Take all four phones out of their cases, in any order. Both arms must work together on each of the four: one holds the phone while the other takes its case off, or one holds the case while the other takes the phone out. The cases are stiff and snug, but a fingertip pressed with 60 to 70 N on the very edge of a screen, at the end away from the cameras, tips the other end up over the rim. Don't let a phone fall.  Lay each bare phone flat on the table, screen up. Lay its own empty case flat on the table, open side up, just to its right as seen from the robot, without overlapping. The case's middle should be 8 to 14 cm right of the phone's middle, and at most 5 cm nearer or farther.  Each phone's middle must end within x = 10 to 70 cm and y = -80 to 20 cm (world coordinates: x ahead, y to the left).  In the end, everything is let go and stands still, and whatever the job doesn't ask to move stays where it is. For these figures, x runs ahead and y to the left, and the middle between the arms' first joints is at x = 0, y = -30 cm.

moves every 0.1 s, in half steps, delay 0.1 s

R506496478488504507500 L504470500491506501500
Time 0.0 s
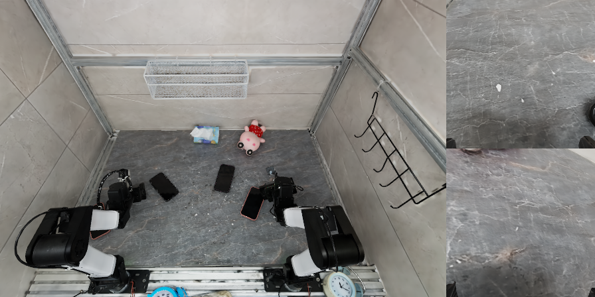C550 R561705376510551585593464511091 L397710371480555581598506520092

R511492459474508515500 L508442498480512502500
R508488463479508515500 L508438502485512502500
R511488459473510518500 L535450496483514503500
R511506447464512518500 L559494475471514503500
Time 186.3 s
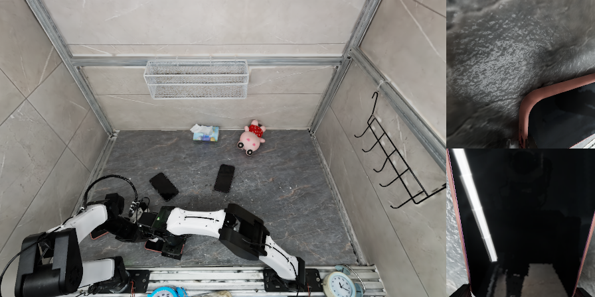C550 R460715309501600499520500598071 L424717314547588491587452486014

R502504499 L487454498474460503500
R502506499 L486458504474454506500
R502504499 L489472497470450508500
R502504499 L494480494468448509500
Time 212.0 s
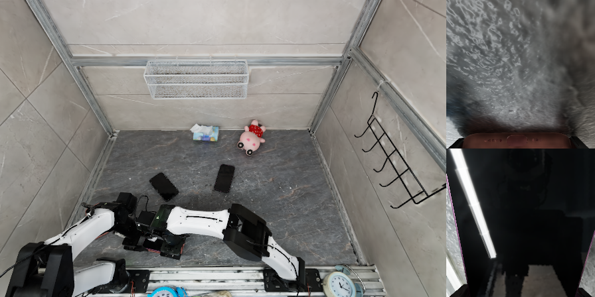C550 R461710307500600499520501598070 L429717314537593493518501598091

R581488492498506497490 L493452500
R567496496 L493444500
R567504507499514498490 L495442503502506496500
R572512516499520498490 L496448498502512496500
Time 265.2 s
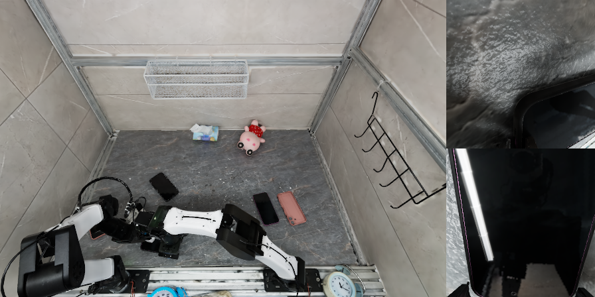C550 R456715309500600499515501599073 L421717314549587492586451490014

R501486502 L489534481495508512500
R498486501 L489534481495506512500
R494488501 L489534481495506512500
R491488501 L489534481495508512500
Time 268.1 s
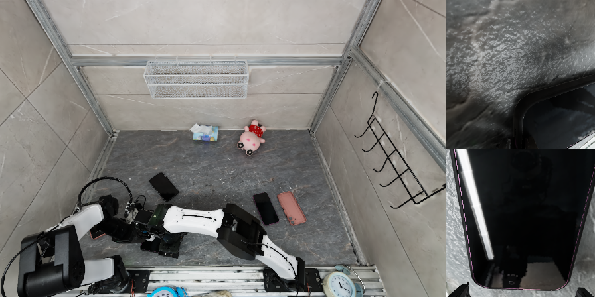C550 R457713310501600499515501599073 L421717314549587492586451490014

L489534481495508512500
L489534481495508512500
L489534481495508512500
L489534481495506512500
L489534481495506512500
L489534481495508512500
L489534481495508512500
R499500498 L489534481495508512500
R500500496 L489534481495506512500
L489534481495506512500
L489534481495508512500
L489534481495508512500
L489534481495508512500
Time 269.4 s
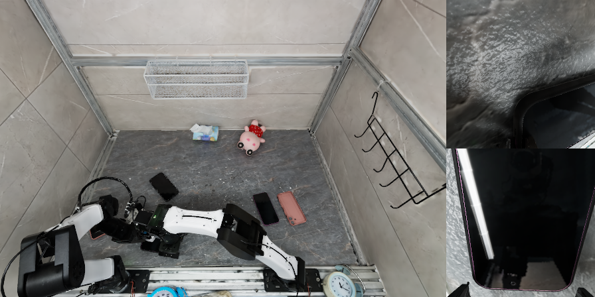C550 R457714309501600499515501599073 L421717314549587492586451490014

L489534481495508512500
L489534481495508512500
L489534481495508512500
L489534481495506512500
R496502500 L489534481495508512500
R492504502 L489534481495508512500
R492510502 L489534481495508512500
R492516502 L489534481495506512500
R492522502 L489534481495508512500
R494522501 L489534481495508512500
R498522501 L489534481495508512500
R500520500 L489534481495508512500
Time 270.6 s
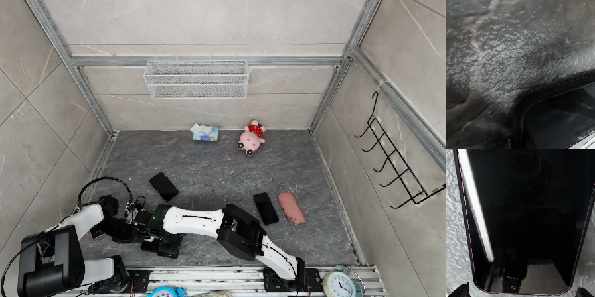C550 R456714309499600499515501599073 L421717314549587492586451490014

R502520499 L487534482495506512500
R500518500 L489534481495506512500
R500518500 L489534481495508512500
R502518499 L489534481495508512500
R502518499 L488534479495506512500
R502516499 L489534481495508512500
R500514500 L489534481495508512500
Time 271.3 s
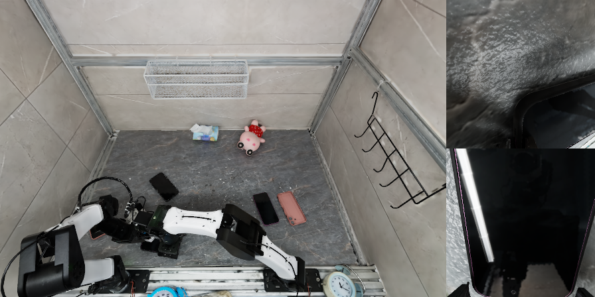C550 R456715309500600499515501599073 L421717314549587492586451490014

R500508500 L489534481495508512500
R501508502 L487534482495506512500
R501508502 L489534481495508512500
R502508503501500497500 L489534481495508512500
R501506502 L489534481495508512500
R502506503 L487534482495508512500
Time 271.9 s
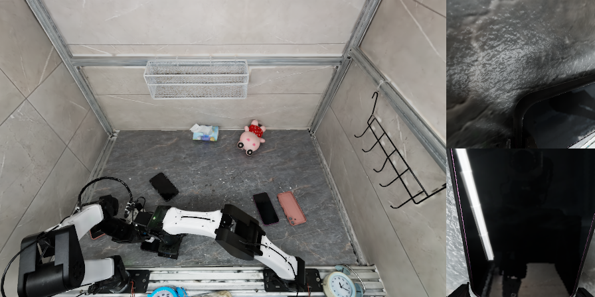C550 R456715309500600499515501599073 L421717314549587492586451490014

R501506502 L487534482495506512500
R501506502 L489534481495508512500
R501506502 L489534481495508512500
R501506502 L489534481495508512500
R501506502 L487534482495508512500
R501506502 L489534481495508512500
R501496502 L489534481495508512500
R504484502 L489534481495508512500
R503486501500500500508 L487534482495508512500
R503490501501500502508 L488534479495506512500
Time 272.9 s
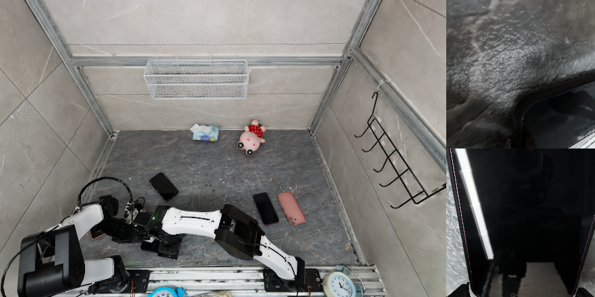C550 R456715309501600499515501599075 L421717314549587492586451490014

R501490502501500502505 L489534481495508512500
R503490505 L489534481495508512500
R503490505 L489534481495508512500
R503490505 L488534479495508512500
R503490505 L487534482495508512500
R503490505 L489534481495508512500
R502490503 L489534481495508512500
R501490502 L487534482495508512500
R499490503 L489534481495508512500
R499490503 L489534481495508512500
R499490503 L488534479495508512500
R499490503 L487534482495508512500
R499492503 L488534479495508512500
R499492503 L489534481495508512500
R499492503 L489534481495508512500
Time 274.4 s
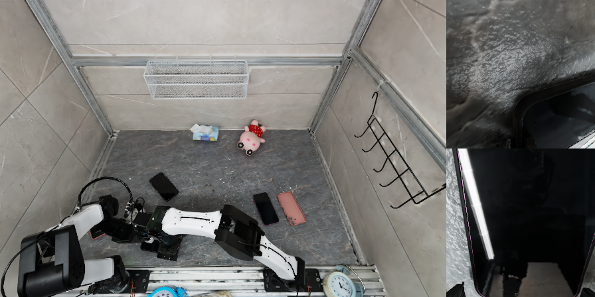C550 R456715309501600499515501599080 L421717314549587492586451490014

R498492501 L489534481495508512500
R497492499 L486534480495508512500
R499492498 L487534482495508512500
R499494498 L489534481495508512500
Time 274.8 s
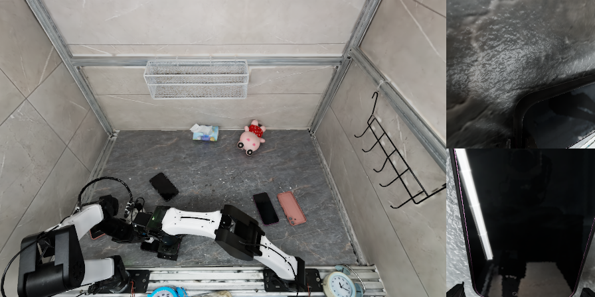C550 R456715309501600500515500599080 L421717314549587492586451490014

L488534479495508512500
L487534482495508512500
R502504499 L488534479495508512500
R502504499 L488534479495508512500
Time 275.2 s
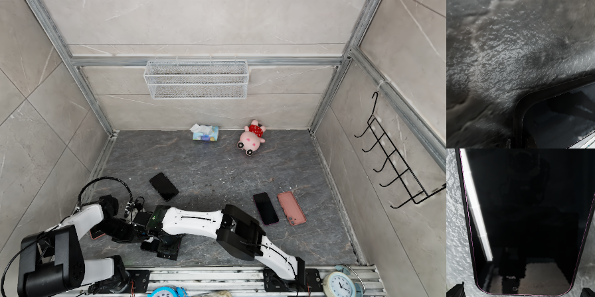C550 R456714309500600500515500599080 L421717314549587492586451490014

L487534482495508512500
L489534481495508512500
R503504501500500500495 L487534482495508512500
R504506500500500500495 L487534482495508512500
R503506501500500500494 L488534479495508512500
L489534481495508512500
R494494501 L488534479495508512500
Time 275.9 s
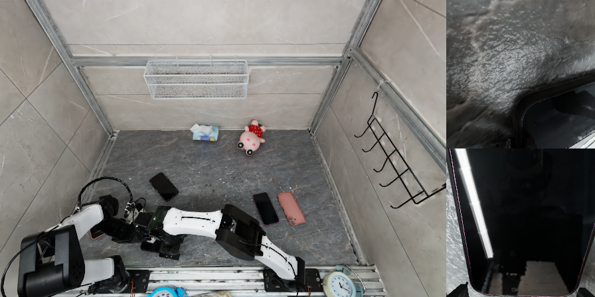C550 R458715309502600500515500599073 L421717314549587492586451490014

R496494500 L486534480495508512500
R496494500 L487534482495508512500
R496496500 L489534481495508512500
R496496500 L488534479495508512500
L488534479495508512500
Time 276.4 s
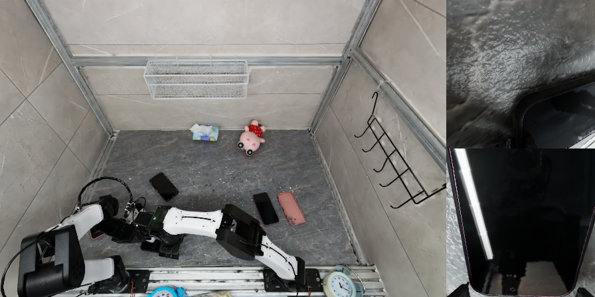C550 R457715309501600500515500599073 L421717314549587492586451490014

L488534479495508512500
L488534479495508512500
R499504498 L488534479495508512500
R499510498 L488534479495508512500
R499510498 L487534482495506512500
R502508499 L487534482495508512500
R502506499 L488534479495508512500
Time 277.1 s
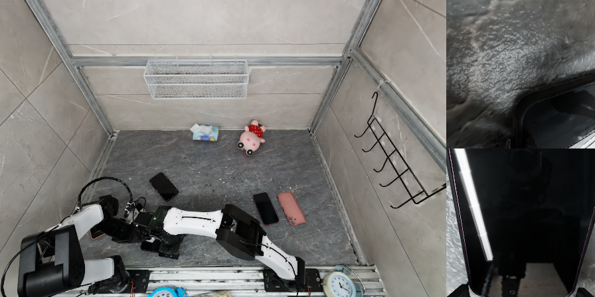C550 R457715309500600500515500599073 L421717314549587492586451490014

R502506499 L488534479495508512500
R502506499 L486534480495508512500
R502506499 L487534482495508512500
R502506499 L488534479495508512500
R502506499 L488534479495508512500
R502506499 L487534482496508514500
R502506499 L487534482496508514500
R502506499 L486534480495508512500
R502506499 L486534480495508512500
R502506499 L487534482495508512500
R502506499 L488534479495508512500
R502506499 L487534482496508514500
R502506499 L486534480495508512500
R502504499 L486534480495506512500
R502504499 L488534479495508512500
R502504499 L488534479495508512500
R502504499 L486534480496508514500
R502504499 L486534480496508514500
R502504499 L486534480495506512500
R502504499 L486534480494506513500
R502504499 L486534480494508513500
R500504500 L489536481494508513487
R502504499 L489536481496506514487
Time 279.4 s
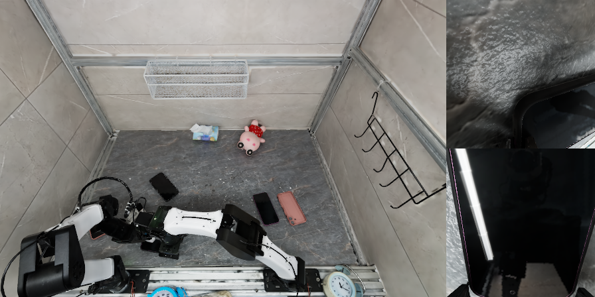C550 R457715309500600500515500599073 L422716314550586492586449490008

R502504499 L482538473491508517494
R502504499 L485540474493508516500
R500504500 L484534481495506515500
R500504500 L484534481495506515500
R500504500 L484534481495506515496
R500504500 L484534481495506515496
R500504500 L486534480495506515497
R500504500 L486534480495506515497
R500504500 L486534480495506515497
R500504500 L486534480495506515497
R500504500 L486534480495506515497
L486534480495506515497
R500504500499500498495 L486534480495506515497
R500504500500500500495 L486534480495506515497
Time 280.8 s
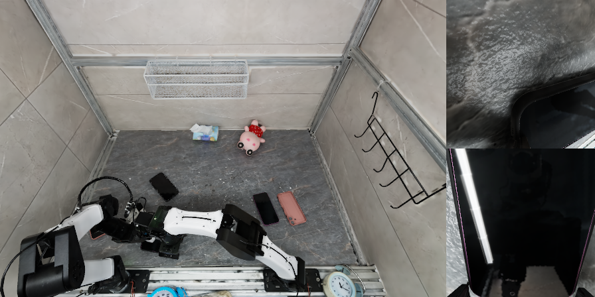C550 R457715309500600500515500599071 L422716314549587492586450489004

R500504500500500500490 L486534480494506513497
R500504500500500500490 L486534480494506513497
R501504502499500498495 L486534480494506513497
R500504500499500498495 L486534480494506513497
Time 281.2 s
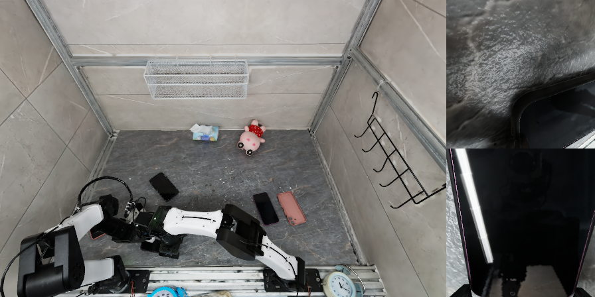C550 R457715309500600500515500599070 L422716314549587492586451489004

R500504500500500500495 L486534480494506513497
R502504499500500500505 L486534480494506513497
R502504499 L486534480494506513497
R500504500 L486534480494506513497
R500504500 L486534480494506513497
R500504500 L486534480494506513498
R502504499 L486534480494506513497
R500504500 L486534480494506513497
R500504500 L492510491497504506514
R502504499 L498486501500500500509
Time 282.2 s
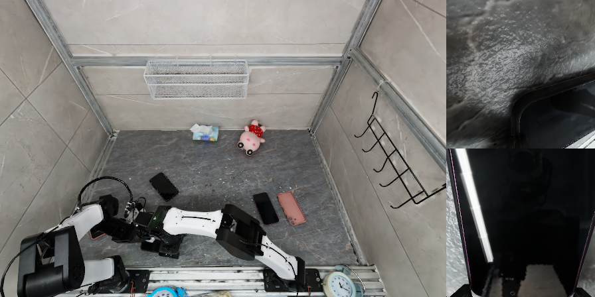C550 R457715309501600500515500599070 L421716314548587492586451489006

L491474496492486502506
R501504502502500499505 L488456495482472501500
R501504502 L486454496477460504500
R501502502502502499505 L485456502474454506500
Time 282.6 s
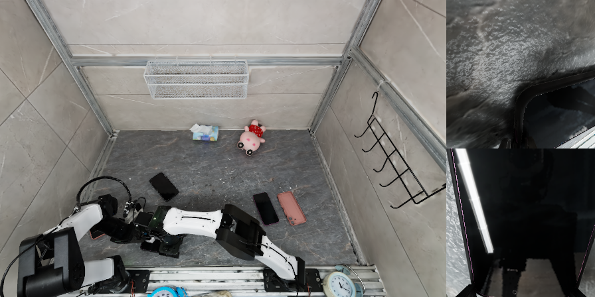C550 R457715309500600499515501599062 L421714313548587491587452496013

R502502503502502499505 L489470497472450507500
R501502506 L491478496470448508500
R501502506504500500505 L492482498471446510500
R501502506 L489482502472446512500
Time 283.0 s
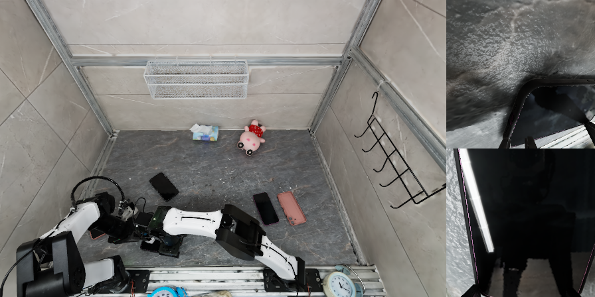C550 R456715308500600498515502599057 L420711313548587491586454522013

R501502506504500500505 L490482503473446513500
R502502508504502500505 L489484504473446513500
R503502510 L490486503473446513540
R502502511504502500505 L492488502475446512540
